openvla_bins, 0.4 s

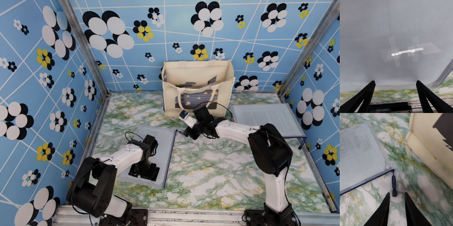R 97 92 986, -45 16 88, 63 -64 44, 28. L -115 306 873, 2 69 72, 97 15 -18, 83. Camera 893, -4 -61 -79

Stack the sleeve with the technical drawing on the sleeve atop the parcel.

111 139 105 122 160 165 77 106 101 106 142 116 113 229
